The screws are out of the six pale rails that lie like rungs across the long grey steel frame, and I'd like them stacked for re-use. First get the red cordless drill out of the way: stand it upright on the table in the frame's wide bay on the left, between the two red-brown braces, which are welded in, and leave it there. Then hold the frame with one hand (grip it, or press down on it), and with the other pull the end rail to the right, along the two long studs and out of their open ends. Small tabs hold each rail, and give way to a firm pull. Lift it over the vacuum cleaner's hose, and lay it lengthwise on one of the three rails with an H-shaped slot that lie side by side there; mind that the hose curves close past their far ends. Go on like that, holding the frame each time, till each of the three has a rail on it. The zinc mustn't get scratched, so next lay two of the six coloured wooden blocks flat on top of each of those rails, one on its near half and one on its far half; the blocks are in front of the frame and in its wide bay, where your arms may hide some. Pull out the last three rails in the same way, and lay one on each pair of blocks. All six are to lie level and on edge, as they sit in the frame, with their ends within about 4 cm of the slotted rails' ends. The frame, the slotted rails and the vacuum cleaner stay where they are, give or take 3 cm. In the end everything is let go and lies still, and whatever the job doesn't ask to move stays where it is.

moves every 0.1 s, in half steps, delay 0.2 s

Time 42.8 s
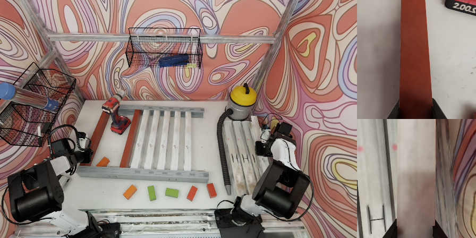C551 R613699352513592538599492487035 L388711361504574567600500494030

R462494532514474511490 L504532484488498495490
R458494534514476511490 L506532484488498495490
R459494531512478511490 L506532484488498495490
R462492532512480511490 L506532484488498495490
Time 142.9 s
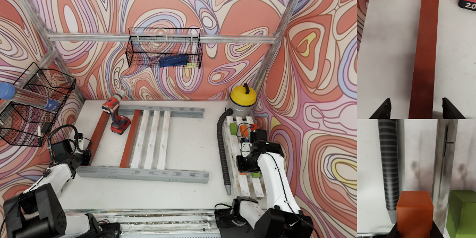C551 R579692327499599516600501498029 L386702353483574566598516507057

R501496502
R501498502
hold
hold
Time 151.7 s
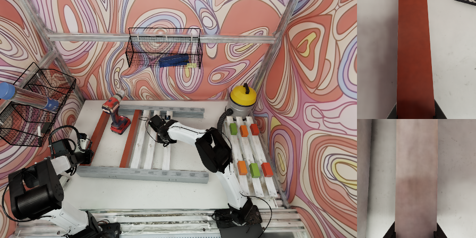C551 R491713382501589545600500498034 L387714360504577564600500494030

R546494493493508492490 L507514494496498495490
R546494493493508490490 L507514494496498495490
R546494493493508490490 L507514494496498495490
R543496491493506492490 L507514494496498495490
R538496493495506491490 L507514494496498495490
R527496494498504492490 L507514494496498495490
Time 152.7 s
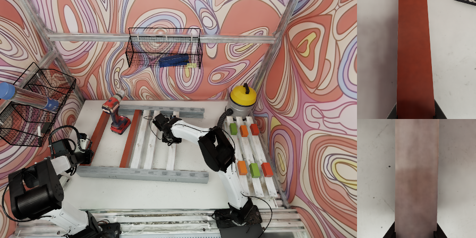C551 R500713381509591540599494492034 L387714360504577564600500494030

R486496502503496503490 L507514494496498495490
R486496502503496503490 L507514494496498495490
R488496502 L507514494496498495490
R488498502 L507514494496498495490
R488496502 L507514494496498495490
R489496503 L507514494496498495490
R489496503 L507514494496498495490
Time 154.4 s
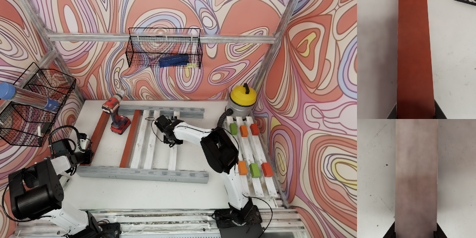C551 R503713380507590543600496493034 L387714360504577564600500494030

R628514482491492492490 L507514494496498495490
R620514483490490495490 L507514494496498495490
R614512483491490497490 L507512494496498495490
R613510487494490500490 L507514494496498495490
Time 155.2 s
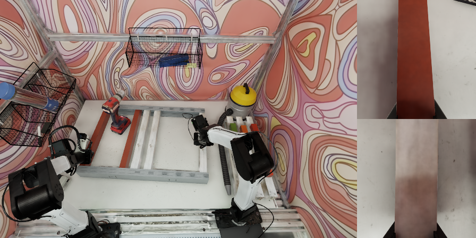C551 R543713377508590542600495492034 L387714360505577564600500493030

R545500497498492509490 L507514494496498495490
R516472489494492508490 L507512494496498495490
R501448477489494505490 L506514492496498495490
R497410470487494504490 L506514492496498495490
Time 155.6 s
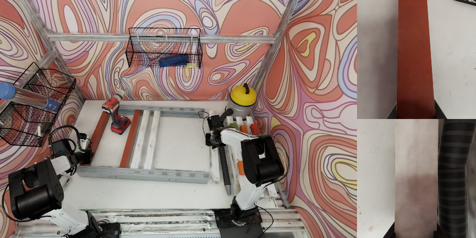C551 R556714376506591541600497493034 L387714360505577564600500493030

R498380471490496503490 L507512494496498495490
R497362476495498504490 L507514494496498495490
R498362473495498504490 L507514494496498495490
R523384460495492504490 L507514494496498495490
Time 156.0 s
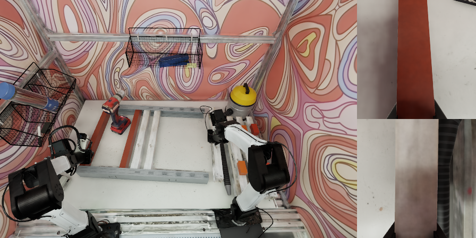C551 R556700374505592540600497494034 L387714360505577564600500493030

R545402447497484503490 L507512494496498495490
R581442428495482504490 L507512494496498495490
R605464425497480503490 L507514494496498495490
R615488436497482503490 L507514494496498495490
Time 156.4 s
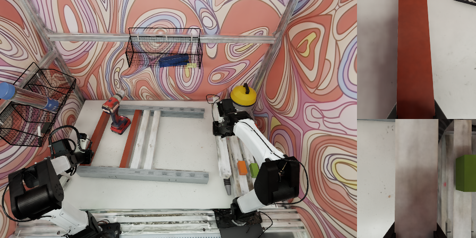C551 R562679370502590544600499497034 L387714360505577564600500493030

R612508448494480502490 L507514494496498495490
R609512465494482502490 L507514494496498495490
R610508475499482502490 L507514494496498495490
R611506479501484502490 L507514494496498495490
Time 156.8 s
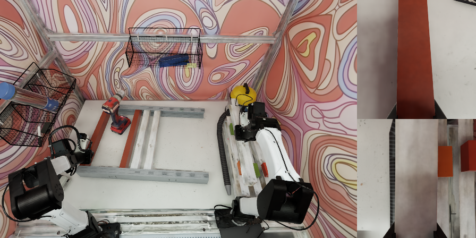C551 R583676362504590544600497496034 L387714360505577564600500493030

R614504483501488502490 L506512492496498495490
R588508488499490502490 L507514494496498495490
R565506493499494504490 L506514492496498495490
R527502500502492506490 L506514492496498495490
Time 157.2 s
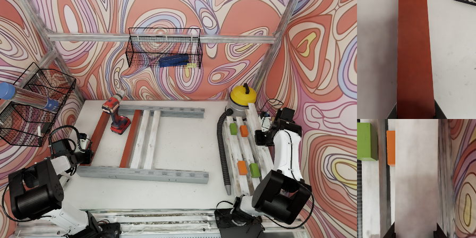C551 R607678355508591542600494493034 L387714360505577564600500493030

R505498509504490507490 L507512494496498495490
R494494514505492509490 L507514494496498495490
R494494514505494509490 L507514494496498495490
R496494514505496509490 L506514492496498495490
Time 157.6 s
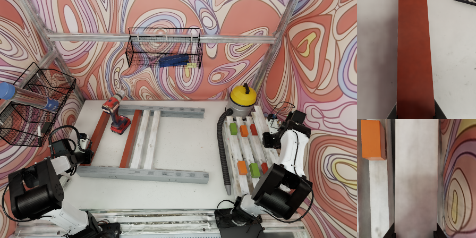C551 R611679354508591541600493495034 L387714360505577564600500493030

R495494512505496509490 L507514494496498495490
R495496510504496507490 L506514492496498495490
R495498506502498506490 L506514492496498495490
R496500501 L506514492496498495490
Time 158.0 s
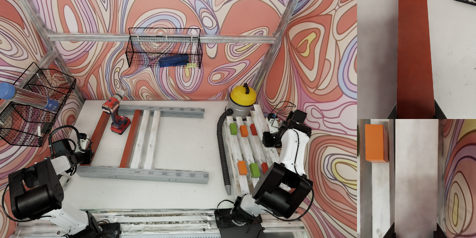C551 R611678355506590542600495497034 L387714360505577564600500493030

L506514492496498495490
L507514494496498495490
L507514494496498495490
L507514494496498495490
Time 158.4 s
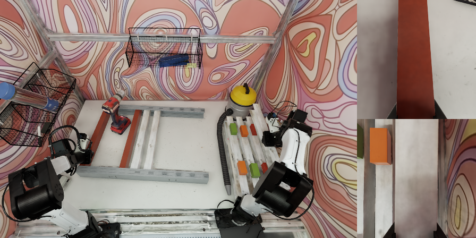C551 R610678356504590543600497498034 L387714360505577564600500493030

L506514492496498495490
R504516505 L507514494496498495490
R507532508501500498490 L507514494496498495490
R503548503500500500490 L507514494496498495490
R499560496496500501490 L506514492496498495490
R495554491492500502490 L507512494496498495490
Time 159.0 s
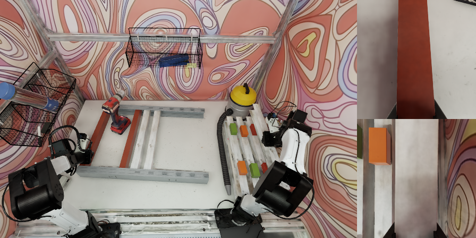C551 R610680356504590543600497498034 L387714360505577564600500493030

R498544492492502502490 L507514494496498495490
R500530494 L507514494496498495490
R498528492 L506514492496498495490
R498528492494502502519 L507514494496498495490
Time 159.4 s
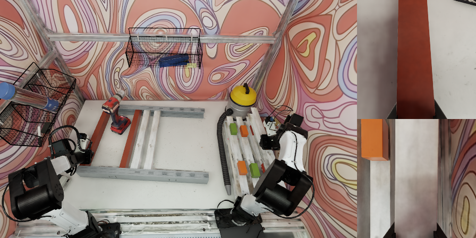C551 R610685355503591542600498498034 L387714360505577564600500493030

R498528492494502502519 L507514494496498495490
R498528492494502502518 L506514492496498495490
R497528489492502502500 L507512494496498495490
R497522489492500502500 L507514494496498495490
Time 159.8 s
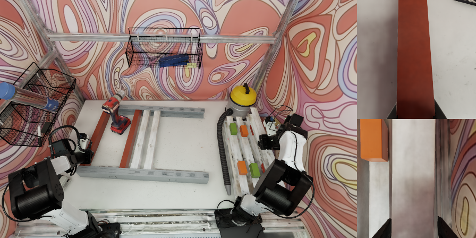C551 R610685355503591542600498498052 L387714360505577564600500493030

R498512492 L506514492496498495490
R491480478492500502500 L507514494496498495490
R482454462487500506500 L507514494496498495490
R489408464493500504500 L506514492496498495490
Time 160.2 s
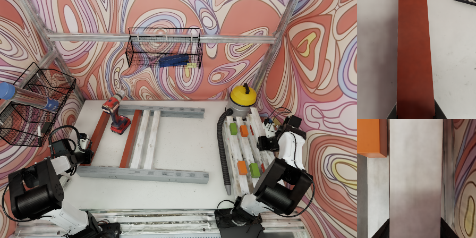C551 R609688354501592540600499498052 L387714360505577564600500493030

R501366475501500498500 L506514492496498495490
R473382485505508496510 L507514494496498495490
R434416489504514499510 L507514494496498495490
R384468502501516502506 L507512494496498495490
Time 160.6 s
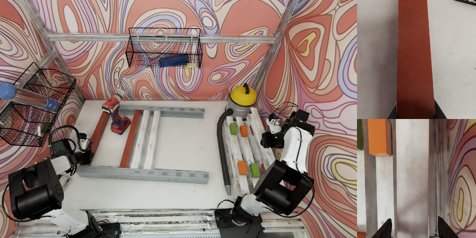C551 R611673353503591540600498496056 L387714360505577564600500493030

R361492523504518501500 L507514494496498495490
R350514530507518502500 L506514492496498495490
R358518536509522502500 L507512494496498495490
R362514541513524500500 L507514494496498495490
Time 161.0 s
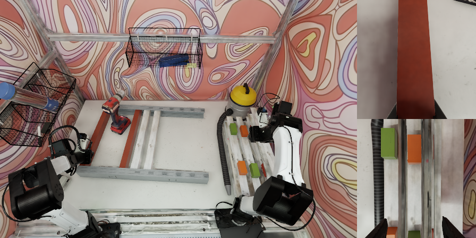C551 R587671356502592540600499498062 L387714360505577564600500493030

R361512546515522502500 L506514492496498495490
R360518548515522502500 L507514494496498495490
R361526550513520502500 L507514494496498495490
R358530549511520501500 L507514494496498495490
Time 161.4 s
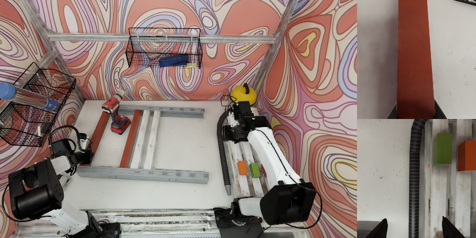C551 R560675361501590543600500498062 L387714360505577564600500493030

R358524549513518502500 L506514492496498495490
R355514554515516502500 L506514492496498495490
R354508556518516503500 L507514494496498495490
R352510557518514503500 L507514494496498495490
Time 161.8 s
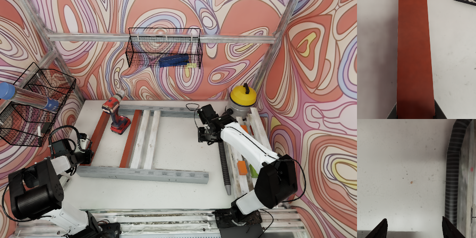C551 R535685365503591541600498498062 L387714360505577564600500493030

R351516553516514504500 L507512494496498495490
R354520550513512502500 L506514492496498495490
R357522545513510500500 L507512494496498495490
R360526542510510499500 L507514494496498495490
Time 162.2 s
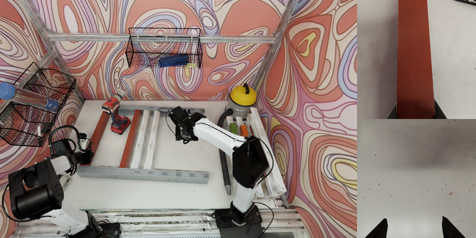C551 R509691372503590544600499497062 L387714360505577564600500493030

R364530535507508496500 L506514492496498495490
R378532531507508494500 L507514494496498495490
R390534525506506492500 L507514494496498495490
R420522518507506494500 L506514492496498495490
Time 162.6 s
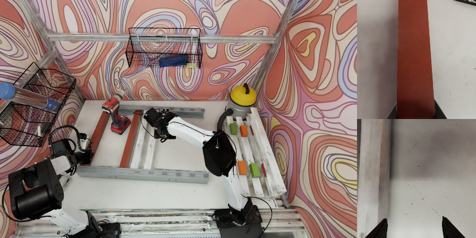C551 R483698380501588547600501497062 L387714360505577564600500493030

R441510518507504496500 L507514494496498495490
R479500506505504494500 L507514494496498495490
R499492502505504494500 L507512494496498495490
R511492497502504491500 L506514492496498495490
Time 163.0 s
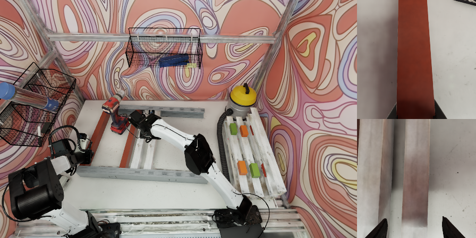C551 R469702383499587549600503497062 L387714360505577564600500493030

R510492497502504493500 L506514492496498495490
R508492500504504493500 L507514494496498495490
R508496500504504493500 L507514494496498495490
R506498498503502495500 L507514494496498495490
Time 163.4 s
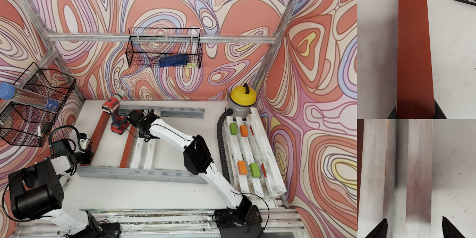C551 R470701383500587549600502496062 L387714360505577564600500493030

L506514492496498495490
L506514492496498495490
L507514494496498495490
L507514494496498495490
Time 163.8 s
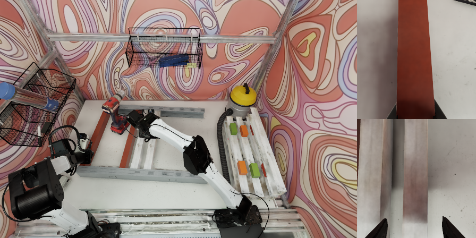C551 R470701383503587550600500495062 L387714360505577564600500493030

L506514492496498495490
L507512494496498495490
R491516505504500505500 L507514494496498495490
R484530511505500511500 L507512494496498495490
R484544509505500511500 L507514494496498495490
R481530512508500514500 L506514492496498495490
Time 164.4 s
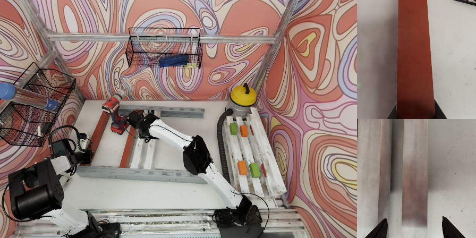C551 R471706383505587548600498494062 L387714360505577564600500493030

R484514509508500514500 L507514494496498495490
R489508505506500513500 L507514494496498495490
R487486506506500513500 L507512494496498495490
R482466510507500515500 L507514494496498495490
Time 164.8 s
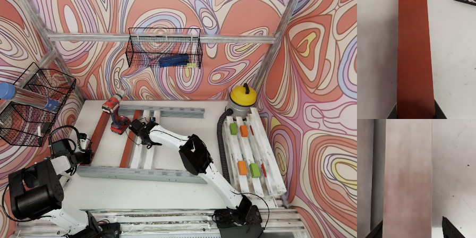C551 R473719381507588547600495494062 L387714360505577564600500493030

R483462512507500515460 L507512494496498495490
R486462508506500513460 L507514494496498495490
R490464507505500511460 L506514492496498495490
R500476508504502505469 L506514492496498495490
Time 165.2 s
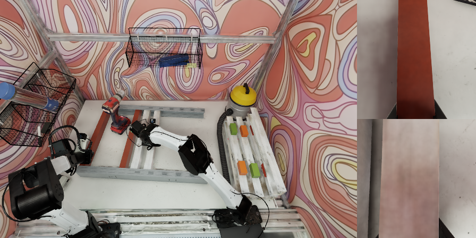C551 R470717382503587548600500495033 L387714360505577564600500493030

R500474508504502505469 L506514492496498495490
R498474507504500505469 L506514492496498495490
R547498503497506482490 L488544460479486500490
R592520501488510460490 L470576428462476505490
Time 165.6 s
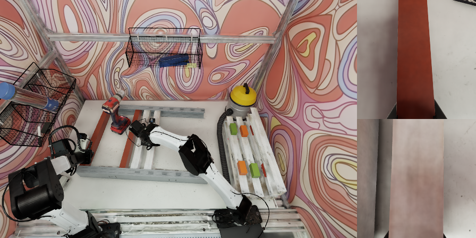C551 R470718382503588548600500495033 L387714360505577564600500493030

R600550493481512470490 L466574429462474505490
R604580485473516481490 L467570431464474505490
R603574482476516489490 L471570431463476503490
R602568480474518491490 L477572432463478503490
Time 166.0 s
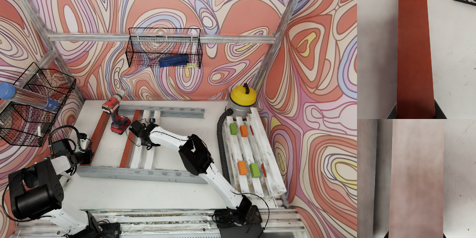C551 R471718381502588548600500495033 L387714360505577564600500493030

R633536489480510439490 L455570428463472509490
R662502497484502390490 L435568423461464516490
R659504502484504390490 L433568424461464516490
R650506505490504405490 L431568425461464516490
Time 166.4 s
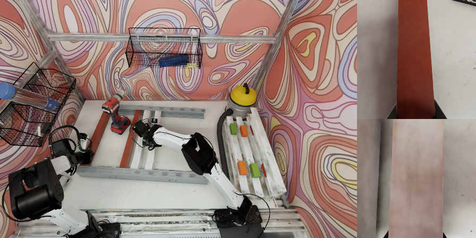C551 R472717381501589546600500496033 L388714360505577564600500493030

R621508501492504431490 L433568424461464516490
R607508503493504443490 L433568424461464516490
R566490518507506483490 L481570430465480500490
R523472535521508523490 L530572439466496485490
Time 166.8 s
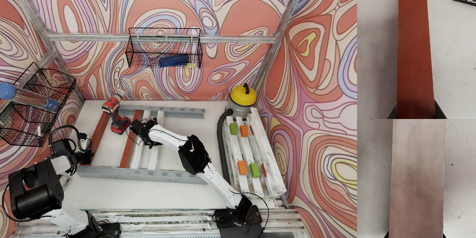C551 R477717381517588545599484495033 L388714360505577564600500493030

R533468526519506521490 L527572438466494485490
R525464520513502521490 L523572439466494485490
R493466517510498520490 L512542465481494491490
R471466509509496516490 L503510495497496497490
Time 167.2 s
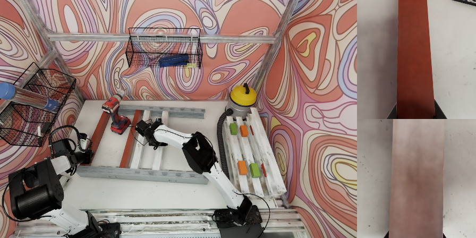C551 R484717381516588546599486493033 L388714360505577564600500493030

R472466511508496512490 L504512493497496497490
R474466512510496512490 L504512493496496495490
R477466513510496512490 L504514493496496495490
R477468513510498512490 L504514493496496495490
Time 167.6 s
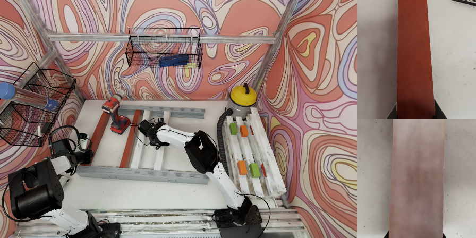C551 R485717381513588546599489492033 L388714360505577564600500493030

R477468513509498510490 L504514493496496495490
R477468513509498510490 L504514493496496495490
R477468513509498510490 L504514493496496495490
R479468513509498510490 L504514493496496495490
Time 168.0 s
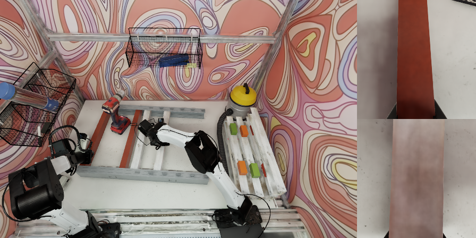C551 R485717381512588546599490492033 L388714360505577564600500493030

R493498498497498503490 L504514493496496495490
R510528484486500496490 L504512493496496495490
R507524488491500497531 L504514493496496495490
R504518493493500498531 L504514493496496495490
R498510501500498506527 L504514493496496495490
R496516501503496511500 L504512493496496495490
R511536488498496507500 L504512493496496495490
R527556477491496498500 L504514493496496495490
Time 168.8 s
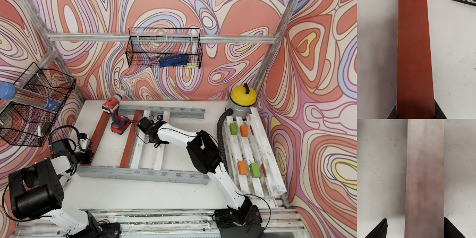C551 R482711383506586551600498492062 L388714360505577564600500493030

R530570474485496492500 L504512493496496495490
R529576477482496489500 L504514493496496495490
R527574477481498487500 L504512493496496495490
R528574475481498485500 L504512493496496495490
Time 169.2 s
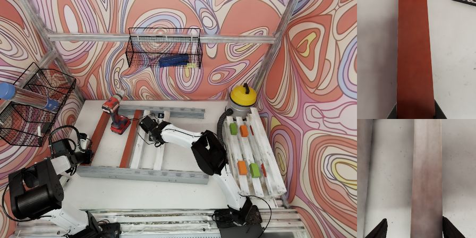C551 R481707384498582557600507494062 L388714360505577564600500493030

R528574475481498485500 L504512493496496495490
R529574477481498485500 L504512493496496495490
R524568476481498485500 L504514493496496495490
R522556483486498488500 L504512493496496495490
